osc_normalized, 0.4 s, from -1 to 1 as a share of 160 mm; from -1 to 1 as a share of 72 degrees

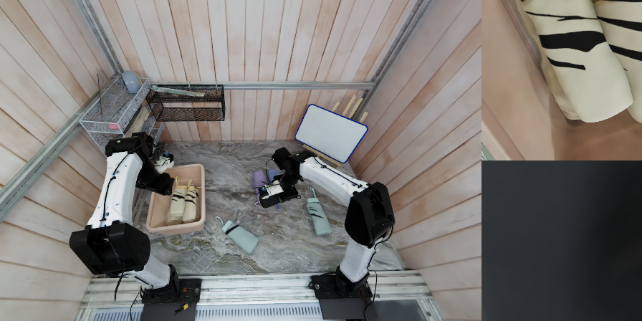R 324 -116 97, -2 14 -99, 95 30 3, 46. L 294 354 215, 6 1 -100, -31 -95 -3, 65. Camera -49 62 800, 63 -1 -77, -2 -100 0

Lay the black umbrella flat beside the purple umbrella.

[0.206, 0.304, -0.043, -0.010, 0.002, -0.425, 0.98, 0.000, 0.000, 0.000, 0.000, 0.000, 0.000, -0.52]
